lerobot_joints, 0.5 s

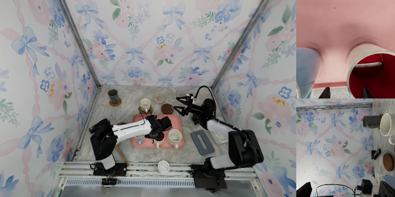R joints 8 85 40 44 -61 91, 346 -110 260, 37 93 -1, -3 0 -100, 92. L joints -60 95 71 -59 -13 -55, 193 42 107, 24 0 -97, -8 -100 -2, 39. Camera -133 79 902, 63 0 -78, 1 -100 1
{"right_j1.pos": 7.6, "right_j2.pos": 84.7, "right_j3.pos": 40.3, "right_j4.pos": 44.3, "right_j5.pos": -60.7, "right_j6.pos": 91.2, "right_grip.pos": 99, "left_j1.pos": -59.9, "left_j2.pos": 95.1, "left_j3.pos": 71.4, "left_j4.pos": -58.7, "left_j5.pos": -12.7, "left_j6.pos": -54.9, "left_grip.pos": 42}

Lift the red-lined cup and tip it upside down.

{"right_j1.pos": 7.6, "right_j2.pos": 84.7, "right_j3.pos": 40.3, "right_j4.pos": 44.2, "right_j5.pos": -60.7, "right_j6.pos": 91.2, "right_grip.pos": 99, "left_j1.pos": -59.2, "left_j2.pos": 97.5, "left_j3.pos": 66.3, "left_j4.pos": -50.0, "left_j5.pos": -12.4, "left_j6.pos": -53.5, "left_grip.pos": 43}
